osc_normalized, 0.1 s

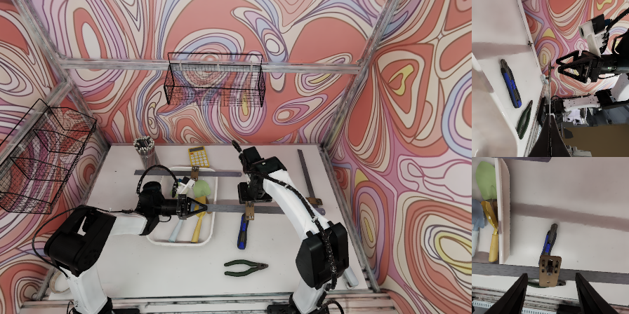R 337 -161 181, 18 8 -98, 10 -99 -6, 63. L 320 9 155, 0 -100 -8, -19 -7 98, 2. Camera -77 -74 910, 64 -4 -76, -3 -100 3

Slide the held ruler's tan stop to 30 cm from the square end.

[0.000, 0.001, -0.026, 0.000, 0.000, 0.000, -0.38, 0.000, 0.000, 0.000, 0.000, 0.000, 0.000, 1.00]
